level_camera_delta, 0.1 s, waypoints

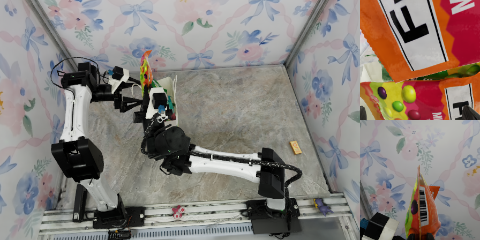R -104 510 385, -18 -26 95, 93 27 25, 11. L -163 645 474, 95 26 18, 19 -1 -98, 83. Camera 970, -2 87 49, 100 2 0

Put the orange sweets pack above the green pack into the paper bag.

R492513504501499496497 L500500500500501500498
